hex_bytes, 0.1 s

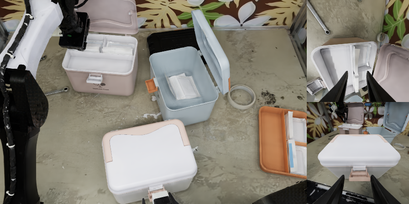R 11 658 153, -21 32 92, 98 1 22, 59. L -211 616 607, 3 93 36, 9 -36 93, 42. Camera 789, 0 84 54, 100 0 0

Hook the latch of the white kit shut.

8008008007FA7FE7FB6018008008008008008008F5
